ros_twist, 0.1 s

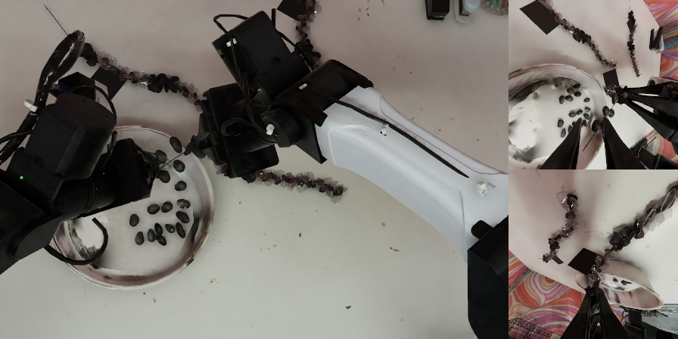R 316 -8 94, 16 47 -87, -91 -28 -31, 10. L 281 71 104, 45 -45 -77, 7 -84 54, 27. Camera 1 2 853, 34 -8 -94, -4 -100 7

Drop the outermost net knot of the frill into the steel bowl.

right_twist: {linear: {x: 0.000, y: 0.000, z: 0.000}, angular: {x: 0.00, y: 0.00, z: 0.00}}
right_gripper: {position: 0.000}
left_twist: {linear: {x: 0.000, y: 0.000, z: 0.000}, angular: {x: 0.00, y: 0.00, z: 0.00}}
left_gripper: {position: 0.028}
